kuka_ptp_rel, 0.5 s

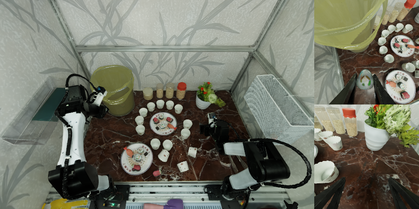R joints 5 89 23 38 1 -6, 382 -272 70, 88 7 -46, 13 -99 9, 94. L joints 18 80 85 -61 21 30, 348 343 267, 60 -20 -77, -35 -94 -2, 33. Camera -115 56 875, 63 0 -77, 0 -100 0

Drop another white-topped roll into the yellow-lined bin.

L: PTP_REL {A1 -7.80, A2 16.29, A3 19.37, A4 9.68, A5 -14.22, A6 -19.10}
L: GRIP(29.3)
